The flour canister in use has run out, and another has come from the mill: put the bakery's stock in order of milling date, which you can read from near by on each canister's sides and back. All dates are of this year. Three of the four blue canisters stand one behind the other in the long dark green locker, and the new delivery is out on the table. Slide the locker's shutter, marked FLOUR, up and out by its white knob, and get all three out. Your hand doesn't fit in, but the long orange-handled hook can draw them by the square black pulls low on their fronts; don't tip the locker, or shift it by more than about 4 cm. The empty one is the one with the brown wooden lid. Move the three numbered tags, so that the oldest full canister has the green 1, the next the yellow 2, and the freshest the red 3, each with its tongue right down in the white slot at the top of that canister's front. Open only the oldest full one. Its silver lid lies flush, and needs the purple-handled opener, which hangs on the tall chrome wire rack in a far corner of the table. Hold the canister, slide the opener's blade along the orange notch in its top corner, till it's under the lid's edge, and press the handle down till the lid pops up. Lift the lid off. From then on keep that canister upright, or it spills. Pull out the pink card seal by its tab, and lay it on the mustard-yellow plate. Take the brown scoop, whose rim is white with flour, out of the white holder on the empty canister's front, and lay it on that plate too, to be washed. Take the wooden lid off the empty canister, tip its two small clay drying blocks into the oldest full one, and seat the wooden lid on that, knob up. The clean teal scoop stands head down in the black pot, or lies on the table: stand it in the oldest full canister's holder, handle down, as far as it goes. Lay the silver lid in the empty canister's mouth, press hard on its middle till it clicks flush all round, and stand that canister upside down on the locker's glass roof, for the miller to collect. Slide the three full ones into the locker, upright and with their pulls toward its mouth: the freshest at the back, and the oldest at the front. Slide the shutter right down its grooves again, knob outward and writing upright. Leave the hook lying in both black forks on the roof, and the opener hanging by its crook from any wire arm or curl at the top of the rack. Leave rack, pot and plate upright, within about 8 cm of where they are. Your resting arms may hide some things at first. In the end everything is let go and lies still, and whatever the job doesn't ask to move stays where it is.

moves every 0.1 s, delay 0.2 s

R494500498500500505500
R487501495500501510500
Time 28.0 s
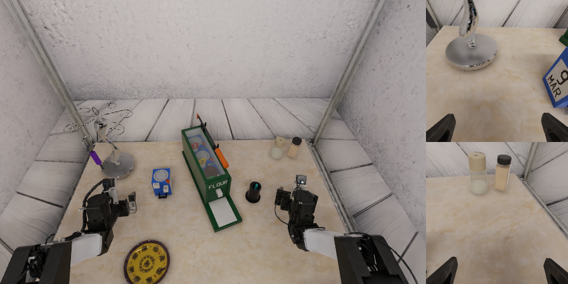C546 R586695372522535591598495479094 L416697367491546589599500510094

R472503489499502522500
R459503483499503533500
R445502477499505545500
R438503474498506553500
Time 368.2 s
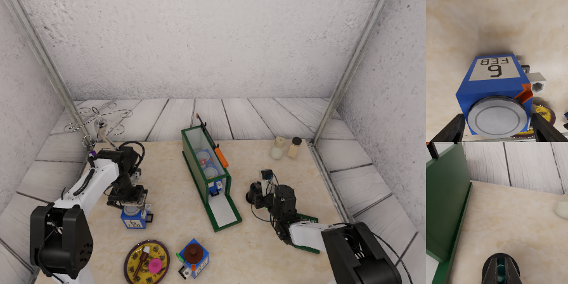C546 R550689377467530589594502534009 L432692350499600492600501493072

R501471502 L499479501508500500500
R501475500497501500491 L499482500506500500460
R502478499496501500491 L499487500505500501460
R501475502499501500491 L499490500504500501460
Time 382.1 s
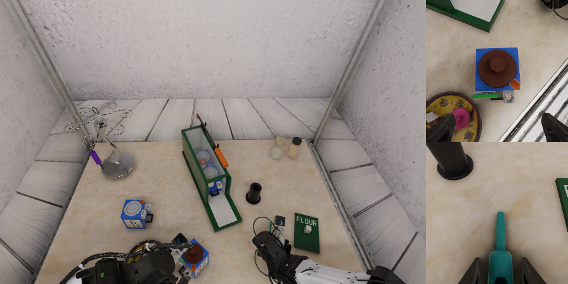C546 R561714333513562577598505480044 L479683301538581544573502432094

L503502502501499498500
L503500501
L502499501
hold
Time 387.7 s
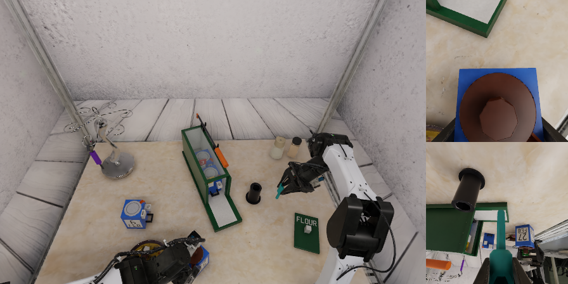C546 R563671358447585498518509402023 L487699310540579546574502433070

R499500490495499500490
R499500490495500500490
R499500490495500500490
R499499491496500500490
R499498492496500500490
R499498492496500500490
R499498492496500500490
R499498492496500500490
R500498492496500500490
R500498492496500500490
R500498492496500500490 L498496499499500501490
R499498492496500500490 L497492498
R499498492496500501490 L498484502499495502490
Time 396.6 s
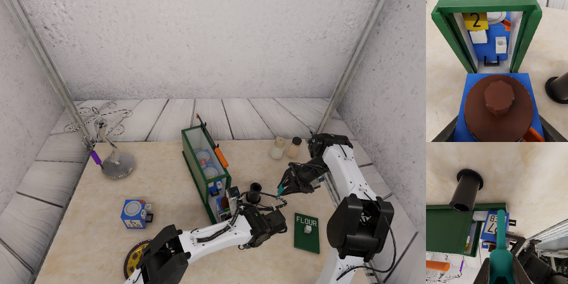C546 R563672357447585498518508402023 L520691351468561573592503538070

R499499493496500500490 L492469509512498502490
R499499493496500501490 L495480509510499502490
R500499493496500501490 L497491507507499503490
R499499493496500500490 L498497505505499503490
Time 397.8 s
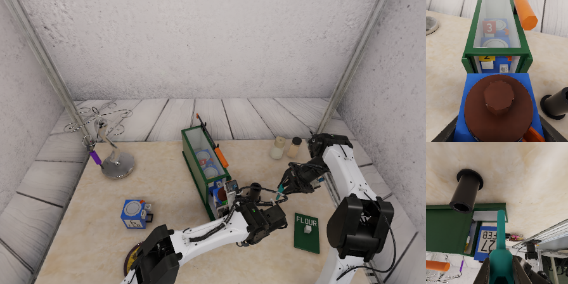C546 R563672357447585498518508402023 L517680353466551579592500539070

R499498493496500501490 L501507500
R498498492496500500490 L501506500
R498499492496500500490 L500504500
R499499493496500501490 L500501500
R500499493496500501490
R499498493496500500490
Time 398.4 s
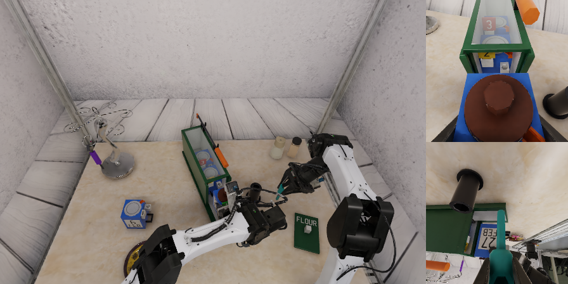C546 R563672357447585498518508402023 L517682353465551579592502540070

R498498492496500501490 L501503501
R499498492496500501490 L501507502501501499490
R500498493496500501490 L502514506502501498490
R499499492496500501490 L502521509503501498490
R498499492496499501490 L501520510503501498490
R498499492496500501490 L501516510503501498490
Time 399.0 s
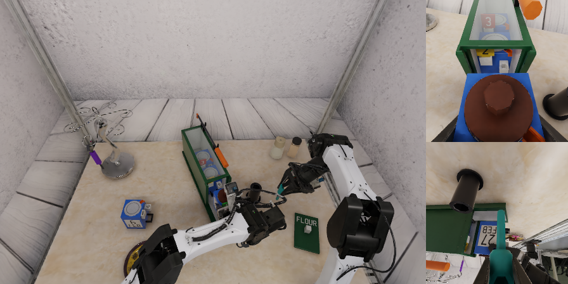C546 R563671357447585498518508402023 L517686354465551579592501540070

R498499492496500501490 L500512510503501500490
R499499492496500501490 L498509509
R499499492496500500490 L497506511
R498499492496500500490 L495506512501502502490
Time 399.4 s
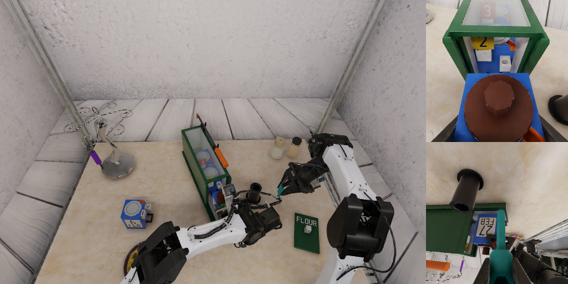C546 R563671357447585498518508402023 L516691357466551579592499540070

R498499492496500501490 L495502513
R499499492496500501490 L496500513
R499499492496500500490 L497499511
R498499492496500500490 L496500509
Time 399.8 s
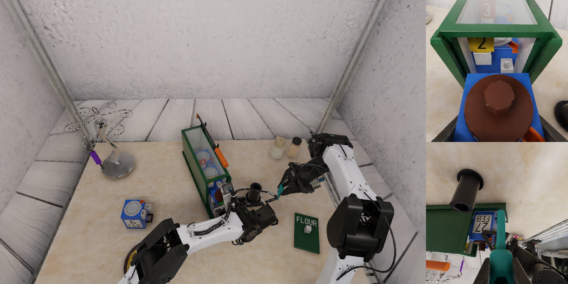C546 R563671357447585498518508402023 L515693361465549580592501540070

R499499492496500501490 L496500507
R500499492496500501490 L496501506
R499499492496500501490 L495501505499500499490
R498499492496500500490 L494502503
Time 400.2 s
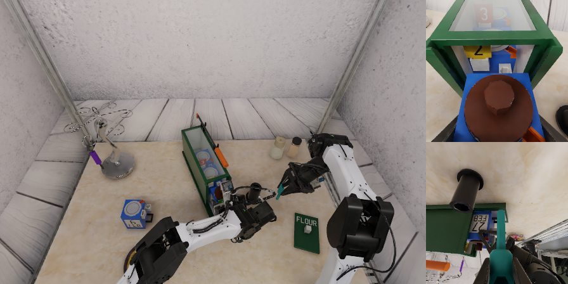C546 R563671357447585498518508402023 L514693363465548581592502539070

R498499492496500501490 L494502501
R499499492496500501490 L497502499
R499499492496500501490 L497502498
R498499492496500501490 L497502499
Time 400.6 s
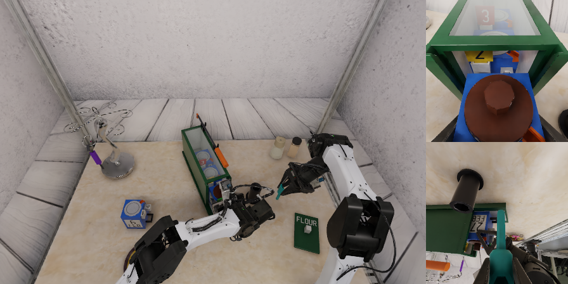C546 R563672357447585498518508402023 L513693364465548580592501540070

R498499492496500500490 L498502499
R499499492496500500490 L498502499
R499498493496500500490 L498502499
R500498493496500500490 L498502499
R499498493496500500490 L499502499
R500498493496500500490 L499502499497500501490
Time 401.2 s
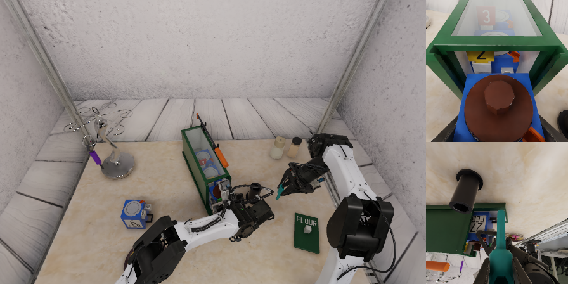C546 R563672357447585497518508402023 L513693364465548581592500540070

R499498493496500500490 L499502499497500501490
R500498493496500500490
R500498493496500500490
R500498493496500501490
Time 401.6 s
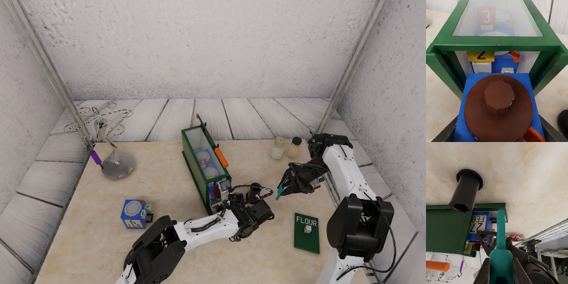C546 R563672357447585497518508402023 L513693364466548581592500540070

R499498493496500501490
R499499492496500501490
R498499492496499501490 L502501499
R499499492496500501490 L503501500
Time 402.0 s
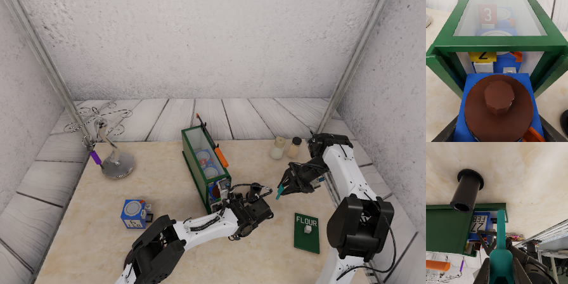C546 R563671358447585498518509402023 L512693364465550579592502540070

R498499492496500501490 L503501500
R499499492496500501490 L503501500
R498499492496500501490 L503500500
R499499492496500501490 L503501500
R498499492496500501490 L503501500
R498499492496500501490 L503500500
R498499492496500501490 L503500500
R498499492496500501490 L502501500
R499499492496500501490 L502502500
R498499492496500501490 L502502500501500500525
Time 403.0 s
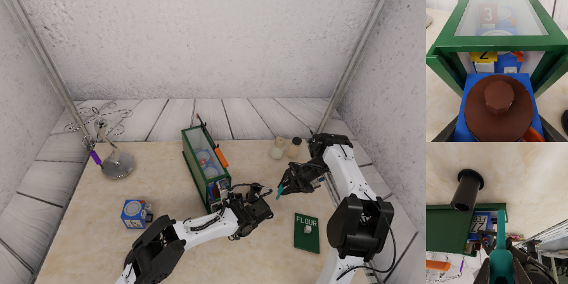C546 R563671358447585498518509402023 L512693364465550579592502540070

R498499492496500501490 L502502500501500500525
R498499492496500501490 L501502500501500500522
R499499492496500501490 L499505499
R499499492496500501490 L498507499
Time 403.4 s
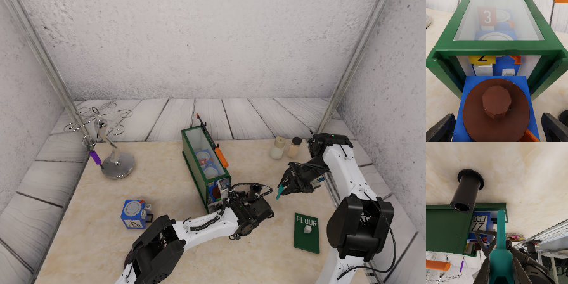C546 R563671358447585498518509402023 L513692364465549580592500540094

R498499492496500501490 L498507498
R498499492496499501490 L498506496
R498499492496500501490 L499505494
R499499492496500501490 L499501487498500503500
R499499492496500501490 L500497479498499503500
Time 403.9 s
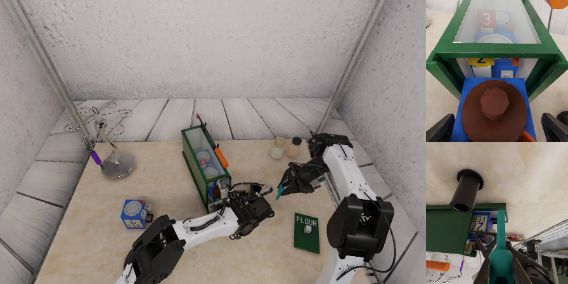C546 R563672357447585498518508402023 L513692364465549580592499540094

R499498493496500500490 L502490471498499504500
R498498493496499500490 L503484467498499503500
R490497494496500500490 L499475464497499505500
R482496495496501501490 L493470462496499508500
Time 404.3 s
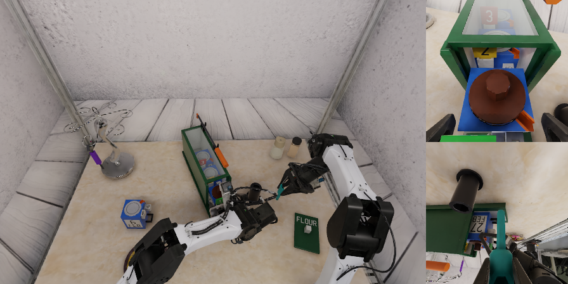C546 R563672357447585497518508402023 L515689358465549580592500540094

R460493499496503501490 L483476469484511516500
R440491504497505501490 L474485476473523524500
R429489507499506501490 L459491480462533532500
R427489513502508501490 L454483485458538531500
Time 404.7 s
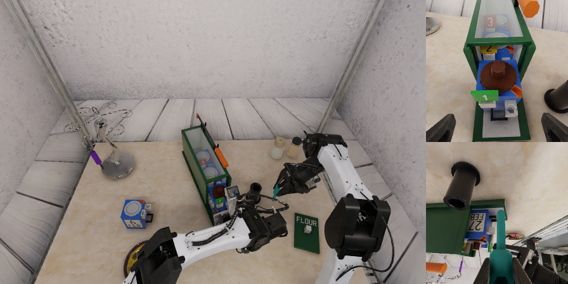C546 R554671355447585492519502402023 L514684347465553577594514532094

R441493517507507501490 L445481484456537531500
R452496523512505502490 L438486479454536534500
R459498527516505503490 L437495478454537535500
R460498528517506504490 L436501478453539536500
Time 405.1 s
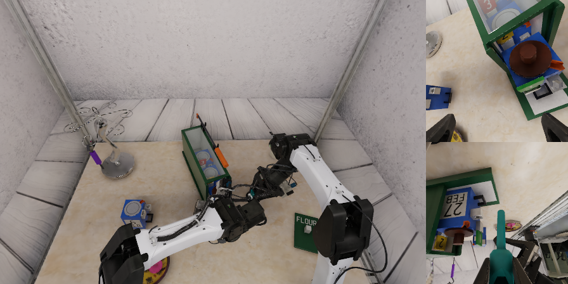C546 R534669348449584482519491402023 L498677345469571563589545493094

R466499524517503504490 L437505484453539535500
R472498521517499504490 L439505490454538533500
R481497525517499504490 L440509496455538531500
R486496528517500504490 L442512502456537530500
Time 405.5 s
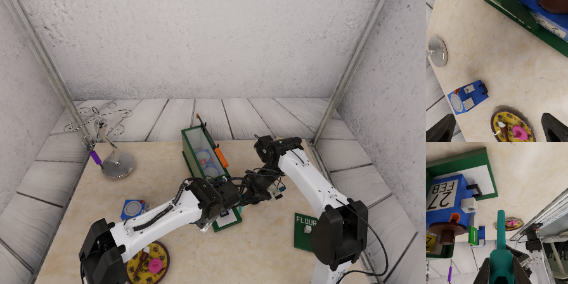C546 R526670345450585482518490402023 L479678343459581541561558446094

R489496530517501504490 L442516506456536531500
R489496530517501504490 L443520508456536532500
R489496530517501504490 L448519509458534531500
R489496530517501504490 L451514509461533529500
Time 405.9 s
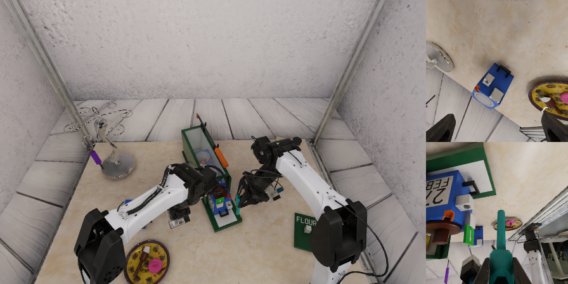C546 R525670345450585482519490402023 L460682347445580524524542413094

R490497529517501504490 L463511504474519520500
R492497527515500504490 L474510501486506511500
R494499524513500503490 L485506496493500505500
R495499521511500503490 L492503494495499503500
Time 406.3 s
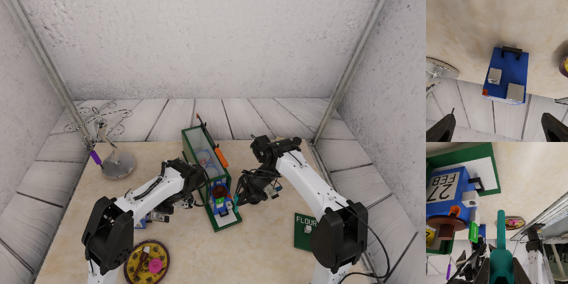C546 R523669347448585487518495402023 L449686351433573516499521402094

R496499518509500502490 L495503493495500502500
R496500514507500502490 L495503493495500501500
R498500510505500501490 L496503493495500501500
R498500506 L496503493495500501500
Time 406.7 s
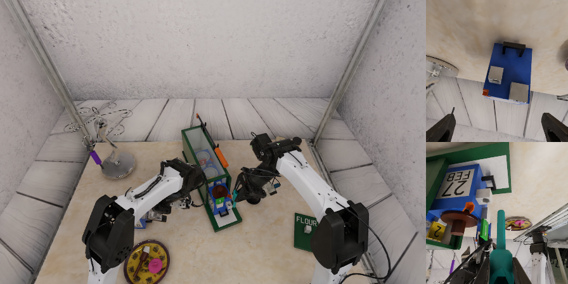C546 R522669350447584492518503402023 L447686352432572516499521402094

R499500502 L497502494495500501500
L497501494496499500500
L497501495496499500500
L498502496497499500500
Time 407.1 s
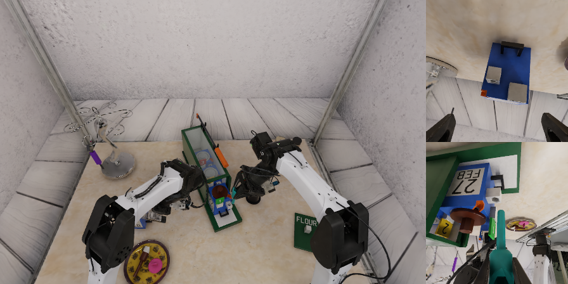C546 R522669352446584495518506402023 L447687351431571515498519402094

L499501497
L501501498
hold
hold
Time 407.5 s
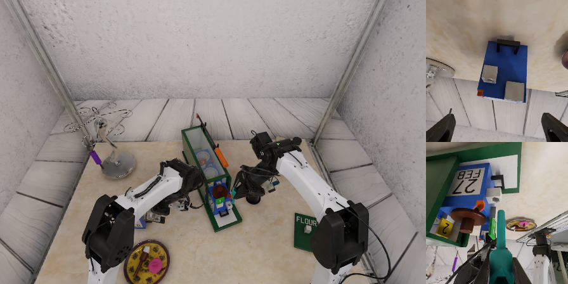C546 R522669352446584495518506402023 L446687350431572513499517401094

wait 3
R499502501 L498503501499500500500
R497504503 L494505501497499500500
R494507506 L488511501494498501500
R492510509499501500490 L482516500490497502500
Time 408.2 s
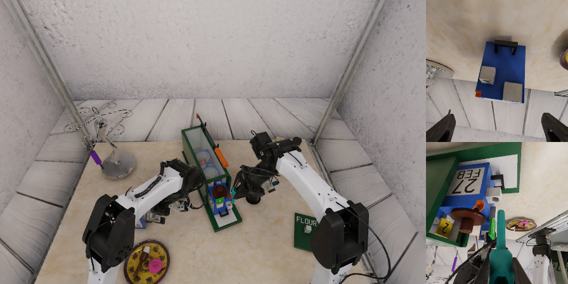C546 R522669352446584495518506402023 L446687350431572512499515401094

R492511509 L479520500489497503500
R493513510 L478521500489497503500
R495510508 L481519501493498502500
R497509507 L485517503497499500500
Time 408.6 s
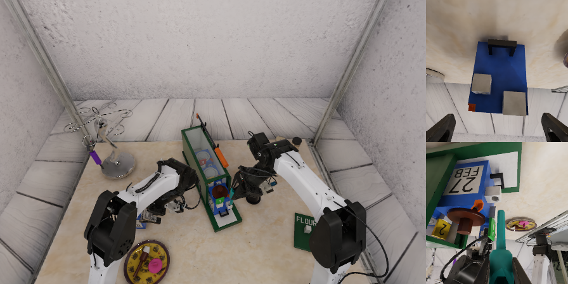C546 R520670352446584495518505402023 L440693350429571501503505400094

R498509506 L488516506
R499509505 L490516509503501498500
R499510505 L491512506503501499500
R499509504 L491508502502500500500
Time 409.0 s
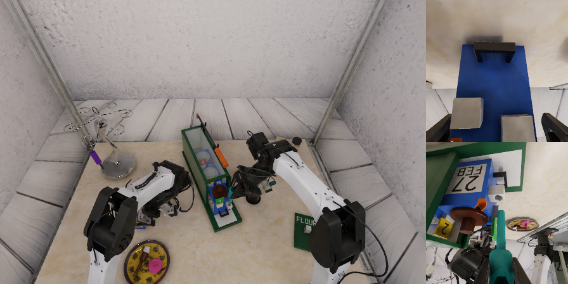C546 R519670353446584495517506402023 L435698349429570496505500400094

R500506503 L495502502
R500502501 L497498504
L498496505503501500500
L498496504503501500500
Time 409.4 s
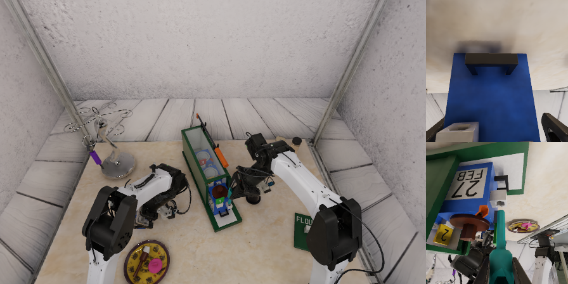C546 R519673354446584495517505402023 L433701349429570495506499400094

L498496504503501500500
L498496504503501500500
L498496504503501500500
L498495503
L499495502
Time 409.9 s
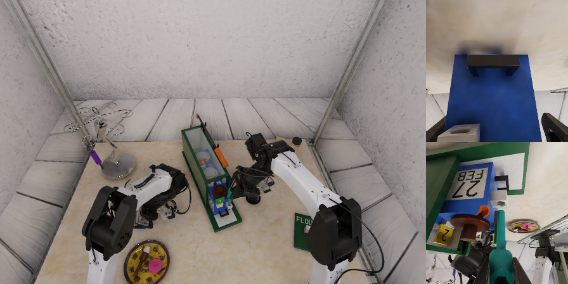C546 R519673354446584495517505402023 L433701349429570496505499400094

L500495502
L500495501
L500497501
L500499500
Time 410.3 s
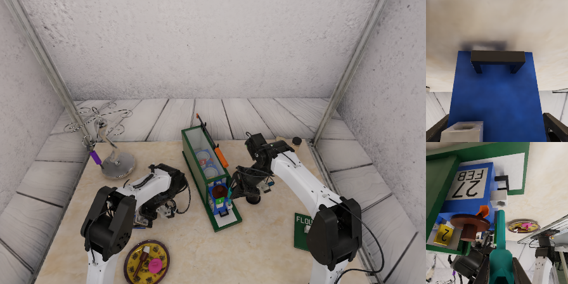C546 R519673354446584495517505402023 L432700350429570497504501400094

hold
hold
R501501500499500500490 L500500500500499500460
R501503500 L501500500500500500460
